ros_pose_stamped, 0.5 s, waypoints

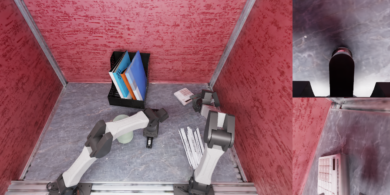R 527 -381 59, 77 -16 -62, -63 -36 -69, 62. L 275 -90 25, 26 -2 -96, -13 -99 -1, 30. Camera -125 -60 887, 64 -1 -77, 1 -100 1
right_pose: {position: {x: 0.5267, y: -0.3809, z: 0.0586}, orientation: {x: -0.724, y: 0.534, z: -0.396, w: 0.185}}
right_gripper: {position: 0.0616}
left_pose: {position: {x: 0.2748, y: -0.0897, z: 0.0248}, orientation: {x: 0.989, y: -0.064, z: 0.132, w: 0.003}}
left_gripper: {position: 0.0305}

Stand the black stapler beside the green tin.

right_pose: {position: {x: 0.5267, y: -0.3810, z: 0.0586}, orientation: {x: -0.724, y: 0.534, z: -0.396, w: 0.185}}
right_gripper: {position: 0.0621}
left_pose: {position: {x: 0.2758, y: -0.0950, z: 0.0184}, orientation: {x: 0.988, y: -0.076, z: 0.137, w: 0.007}}
left_gripper: {position: 0.0000}
